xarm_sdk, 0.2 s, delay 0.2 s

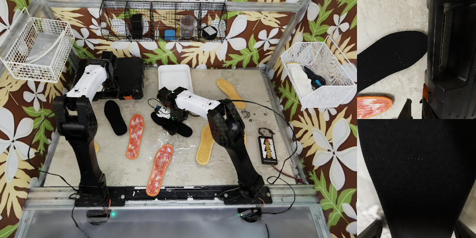R 329 -9 13, -1 -1 -100, 84 -54 0, 84. L 449 292 114, 22 10 -97, 97 3 23, 12. Camera -147 8 871, 52 -3 -85, -2 -100 2
right.set_servo_cartesian([328.6, -9.4, 12.9, 179.9, 0.7, 57.4])
right.set_gripper_position(794)
left.set_servo_cartesian([448.8, 292.3, 114.4, 166.9, -5.0, 93.0])
left.set_gripper_position(109)

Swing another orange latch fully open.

right.set_servo_cartesian([327.5, -9.6, 25.2, 180.2, 0.8, 57.2])
right.set_gripper_position(808)
left.set_servo_cartesian([452.3, 357.7, 109.9, 168.3, -15.8, 91.3])
left.set_gripper_position(99)
